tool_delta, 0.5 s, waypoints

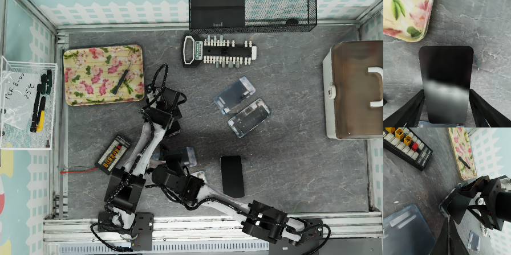R -98 1379 57, -37 62 69, 22 -67 71, 0. L -100 1410 181, -5 98 20, 92 -3 40, 77. Camera 1457, 0 100 9, 100 0 0

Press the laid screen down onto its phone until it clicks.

R500500500500500500500 L490496519503496503489
